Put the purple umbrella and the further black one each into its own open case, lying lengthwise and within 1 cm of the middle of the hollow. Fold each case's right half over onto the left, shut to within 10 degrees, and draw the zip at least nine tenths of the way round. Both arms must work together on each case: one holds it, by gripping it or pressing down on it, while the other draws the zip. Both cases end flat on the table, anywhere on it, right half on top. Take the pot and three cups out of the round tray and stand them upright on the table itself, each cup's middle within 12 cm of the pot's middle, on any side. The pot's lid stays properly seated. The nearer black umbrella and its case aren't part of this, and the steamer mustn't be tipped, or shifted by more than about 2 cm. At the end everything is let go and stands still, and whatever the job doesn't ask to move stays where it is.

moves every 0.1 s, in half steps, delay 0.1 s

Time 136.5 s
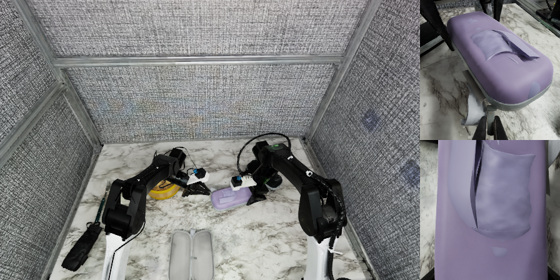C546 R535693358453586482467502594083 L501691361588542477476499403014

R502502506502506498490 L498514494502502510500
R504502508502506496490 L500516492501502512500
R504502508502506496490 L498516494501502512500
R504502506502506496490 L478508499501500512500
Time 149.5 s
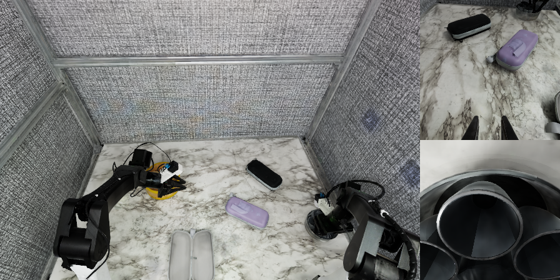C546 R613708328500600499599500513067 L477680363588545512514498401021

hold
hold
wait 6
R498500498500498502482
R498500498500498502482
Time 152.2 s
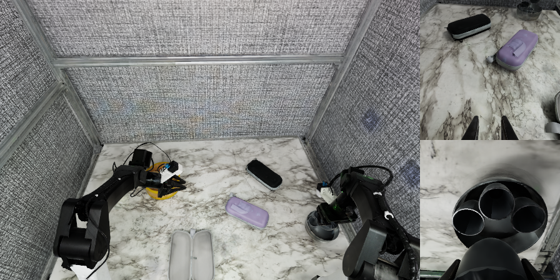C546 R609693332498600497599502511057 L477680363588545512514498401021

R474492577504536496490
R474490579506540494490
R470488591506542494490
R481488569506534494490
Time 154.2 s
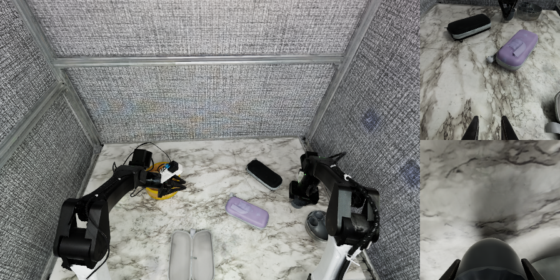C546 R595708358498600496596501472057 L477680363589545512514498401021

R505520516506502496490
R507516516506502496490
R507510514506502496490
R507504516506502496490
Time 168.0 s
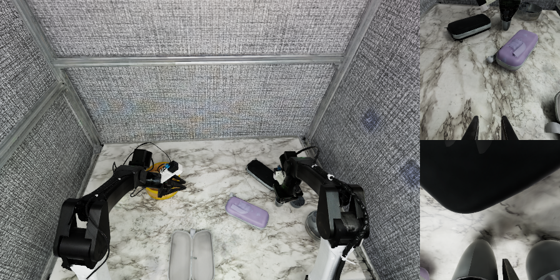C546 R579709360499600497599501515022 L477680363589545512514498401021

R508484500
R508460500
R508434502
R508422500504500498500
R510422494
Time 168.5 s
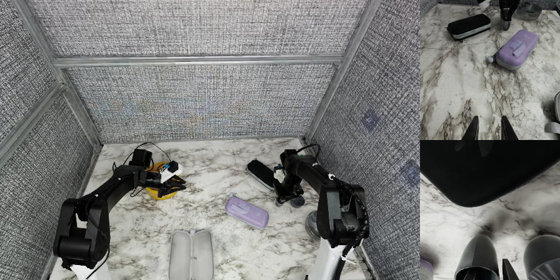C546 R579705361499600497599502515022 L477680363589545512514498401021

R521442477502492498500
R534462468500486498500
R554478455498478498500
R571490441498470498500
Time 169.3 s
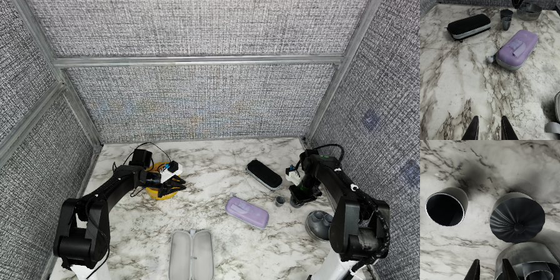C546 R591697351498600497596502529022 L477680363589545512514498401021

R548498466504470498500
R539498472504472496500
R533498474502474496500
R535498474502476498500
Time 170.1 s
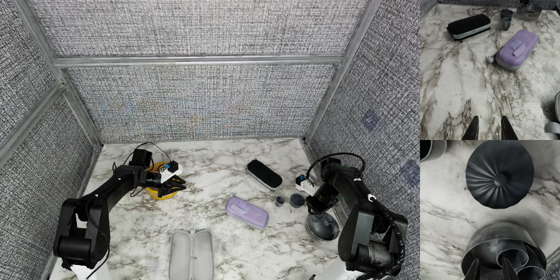C546 R603697343498600498587503548022 L477680363589545512514498401021

R523498481500488496500
R521498481500490498500
R519500481500490498500
R515500483500492498500
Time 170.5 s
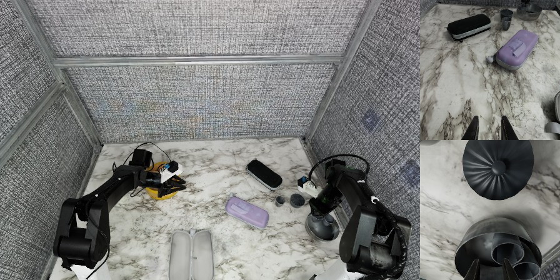C546 R605697341498600498585502552022 L477680363589545512514498401021

R509498486500494498500
R506498490
R504498490
R504498490
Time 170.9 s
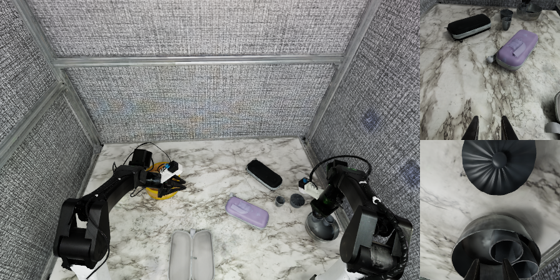C546 R606697341498600498584503554022 L477680363589545512514498401021

R506498490
R506498492
R504500494
R502500496
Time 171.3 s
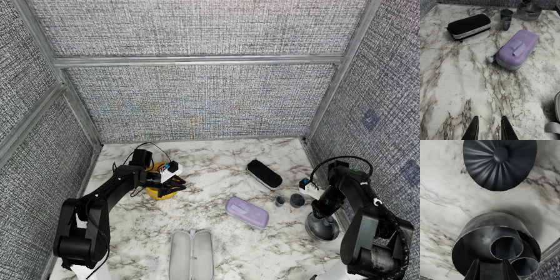C546 R606696340499600499584502555022 L477680363589545512514498401021

hold
hold
hold
R502512498500496498500
R504524496500492498500
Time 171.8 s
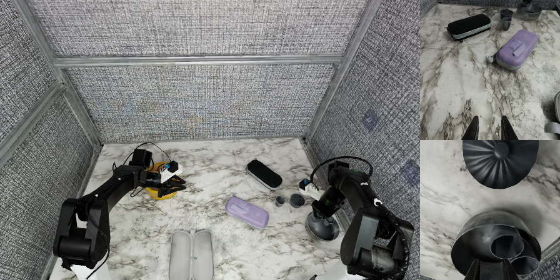C546 R607697339499600498583502555022 L477680363589545512514498401021

R502522498500492498500
R504522502502494498500
R504520506
R502522506
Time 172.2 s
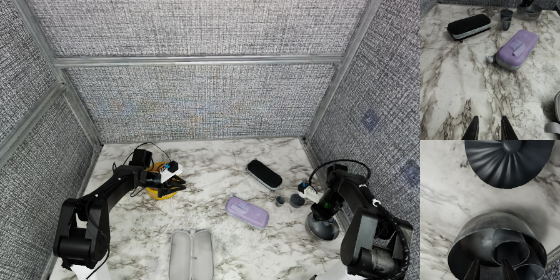C546 R607700338500600498582501558022 L477680363589545512514498401021

R502516506
R502516506
R502520504
R500524502
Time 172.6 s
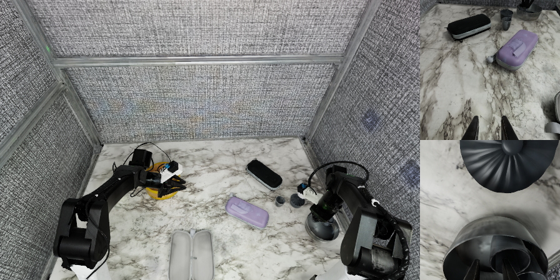C546 R607702339501600500581500558022 L477680363589545512514498401021

R500524502
R500518502
R500516502
R500514500
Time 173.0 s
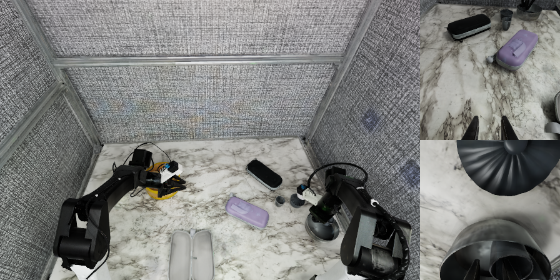C546 R607703339501600500581499558022 L477680363589545512514498401021

R500514500
R500514498
R500512498
R498512498
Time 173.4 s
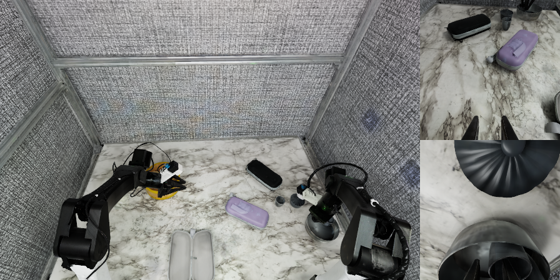C546 R607704339501600501581499558022 L477680363589545512514498401021

R500508498
R500504500
hold
hold
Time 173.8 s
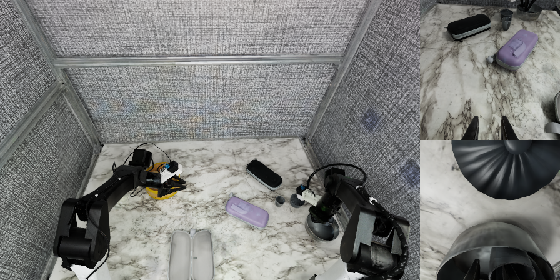C546 R607705339500600499581500558022 L477680363589545512514498401021

hold
hold
R500500500500500500479
R500500500500500500479
R500500500500500500492
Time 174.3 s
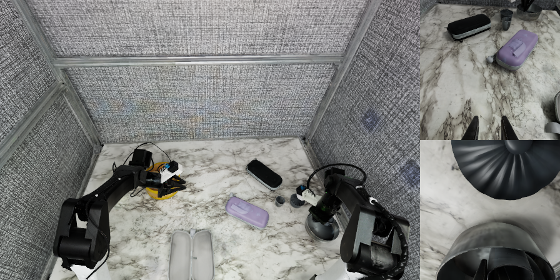C546 R607705339500600499581500558007 L477680363589545512514498401021

R500500500500500500495
R500500500500500500495
R500500500500500500495
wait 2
R500484500
R500468500
R500438500
R500412504
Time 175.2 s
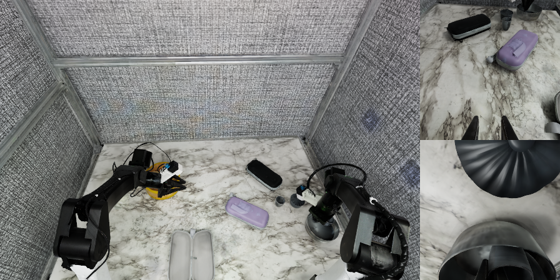C546 R607704339500600498581501558006 L477680363589545512514498401021

R498404502
R492408496
R475430489
R460450490
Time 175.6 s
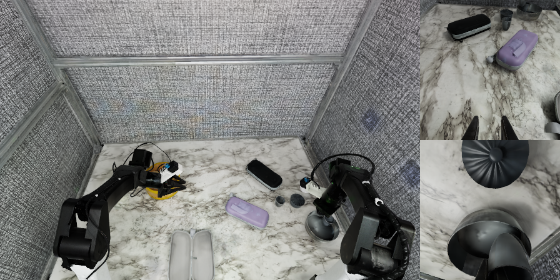C546 R608693341500600499581500558006 L477680363589545512514498401021

R436468495
R416474504
R418478506
R418482504504506500495
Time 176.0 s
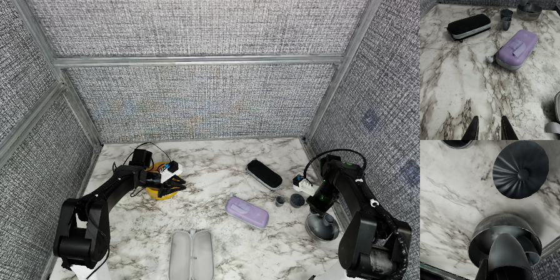C546 R598690341500600497579502561006 L477680363589545512514498401021

R418488500504510500495
R430492499502508500495
R440504497502508500495
R452514500504510500495
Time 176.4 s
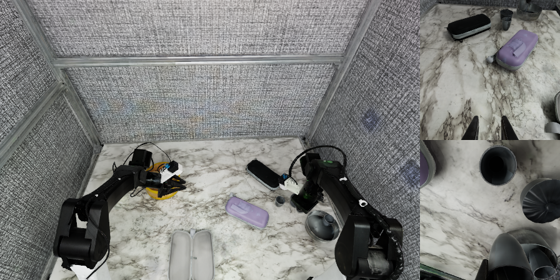C546 R586690342500600497579502561006 L477680363589545512514498401021

R464536500504508500495
R474544505506506500495
R484540509508506500495
R489536513508504500495
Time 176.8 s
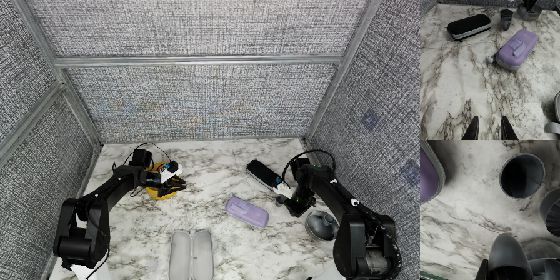C546 R582696340501600495581502559006 L477680363589545512514498401021

R489532513508502500495
R491530512
R492526510
R492522510
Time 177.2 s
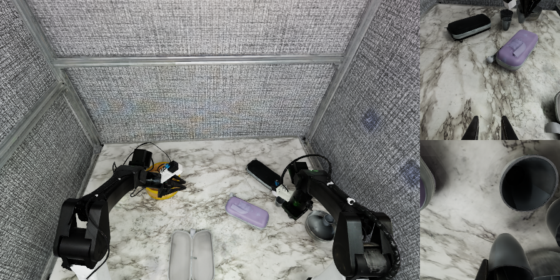C546 R582702341501600497581501558006 L477680363589545512514498401021

R492516508
R492514506
R492514506
R490518504
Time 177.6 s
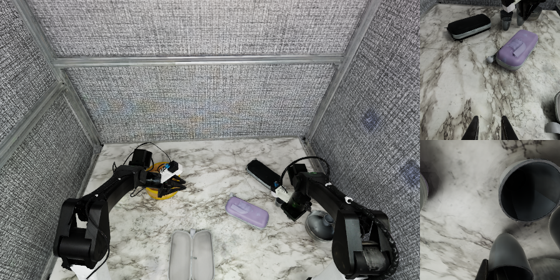C546 R582704342501600498581500558006 L477680363589545512514498401021

R490514504
R490508504
R492502504
R492500504
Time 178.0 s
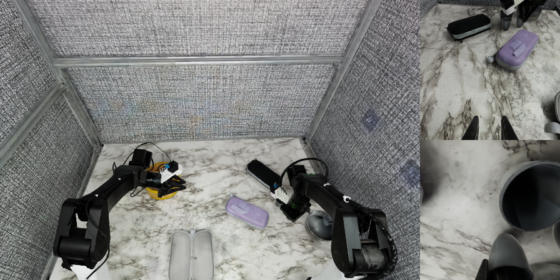C546 R582706342501600498581500558006 L477680363589545512514498401021

R492500502
R492500502
R494500500
hold
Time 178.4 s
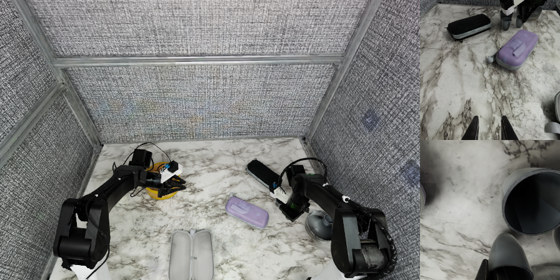C546 R581706342501600499581500558006 L477680363589545512514498401021

hold
hold
R498500498500500500517
R500500498500500500517
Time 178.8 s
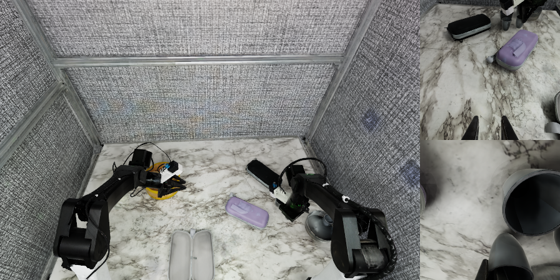C546 R581706342501600499582500558007 L477680363589545512514498401021

R500500498500500500514
hold
R500496502
R500496502
R500470502
R500444502
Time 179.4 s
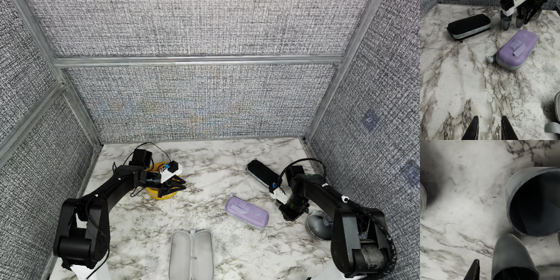C546 R580707342501600498582500558022 L477680363589545512514498401021

R504430502
R508424504
R524446493
R541466486
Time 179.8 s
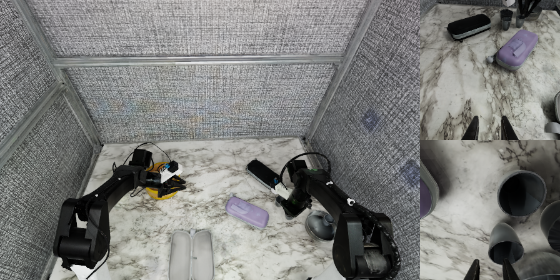C546 R580699343501600500582499558022 L477680363589545512514498401021

R565482481
R581486482
R577488486
R579488484502492500500
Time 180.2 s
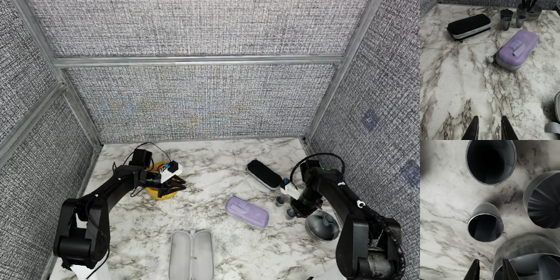C546 R590697340501600498584500555022 L477680363589545512514498401021

R579492484500490500500
R581492482500490500500
R561494489500490500500
R550494492500490500500
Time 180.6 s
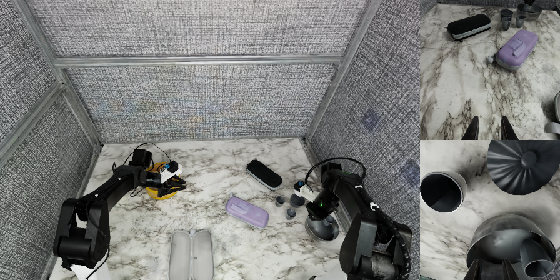C546 R603697338500600499584501554022 L477680363589545512514498401021

R546494496500490500500
R546494498500492500500
R542496498500494500500
R534498498498494502500
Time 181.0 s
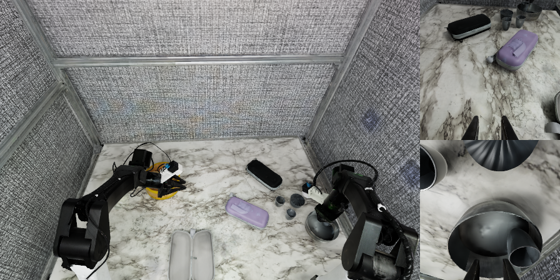C546 R609696336501600499583500556022 L477680363589545512514498401021

R528498499498494502500
R528498501
R524498499
R524498497
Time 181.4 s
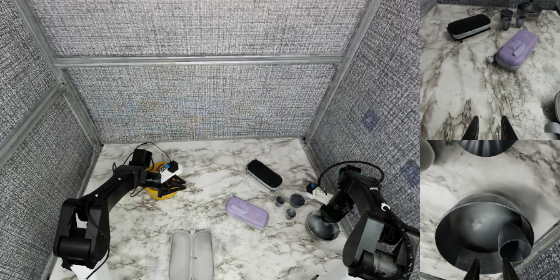C546 R613697336500600499582500557022 L477680363589545512514498401021

R524498497
R518498499
R512498501
R508498502
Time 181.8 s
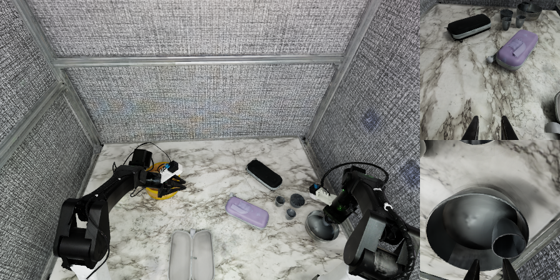C546 R616697335500600499582500557022 L477680363589545512514498401021

R508498502
R508498502
R506498500
hold
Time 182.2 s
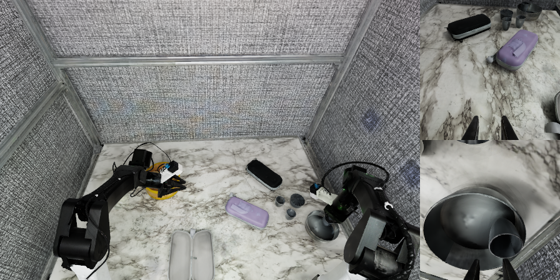C546 R617697336500600499581500558022 L477680363589545512514498401021

hold
hold
hold
hold
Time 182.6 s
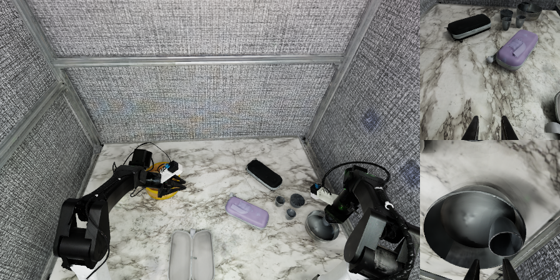C546 R617696335500600498581501559022 L477680363589545512514498401021

R498512502
R498524502
R498524502
R496532500
R496532498
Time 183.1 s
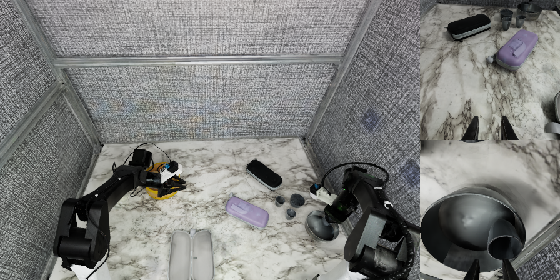C546 R617698336500600499581501559022 L477680363589545512514498401021

R496534498
R496526498
R496524500
R496524500
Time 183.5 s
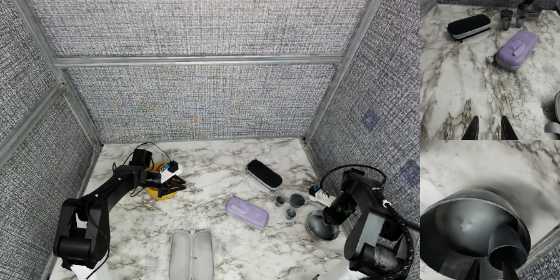C546 R617701336500600498581501559022 L477680363589545512514498401021

R496528498
R496530496
R496524498
R496518498
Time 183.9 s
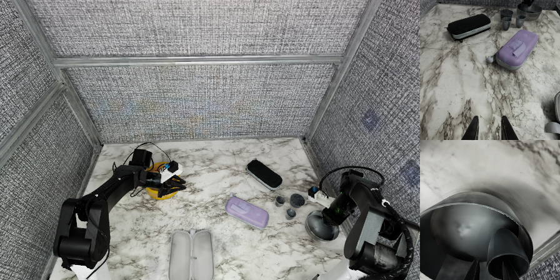C546 R617703336500600498581501559022 L477680363589545512514498401021

R496514498
R494512496
R494512496
R494512494
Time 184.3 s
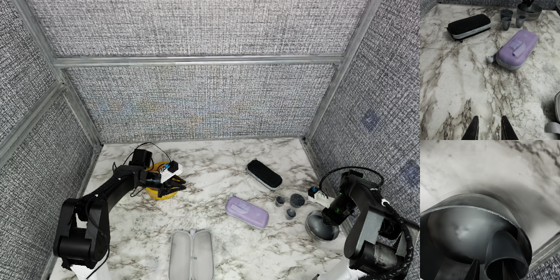C546 R617704336500600499581501559022 L477680363589545512514498401021

R494510496
R498504498
R500502500
R500500502
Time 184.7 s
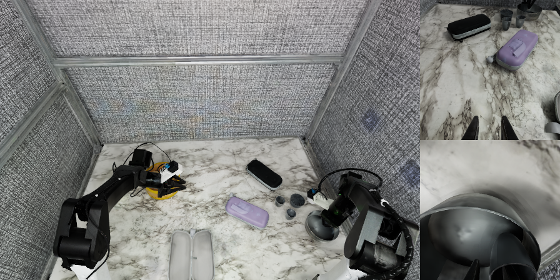C546 R617705335499600498581501559022 L477680363589545512514498401021

R500500500
hold
hold
R498498500502500500478
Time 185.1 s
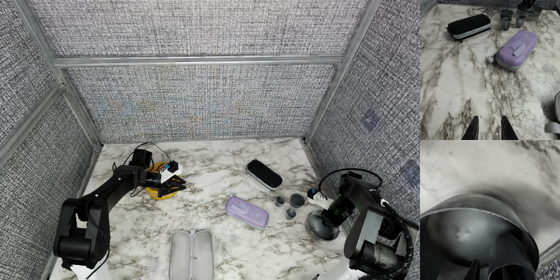C546 R617705335500600499581501559022 L477680363589545512514498401021

R498498500502500500478
R500498500502500500492
R500498500502500500495
R498498500502500500495
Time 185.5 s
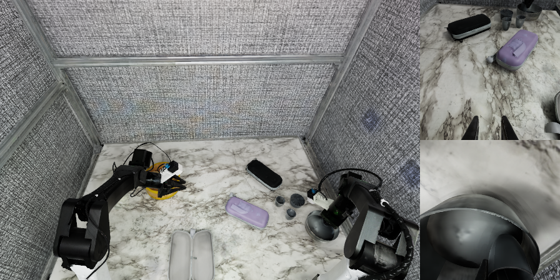C546 R617705335500600499581501558006 L477680363589545512514498401021

R498498500502500500495
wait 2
R498482500
R498466500
R500438500
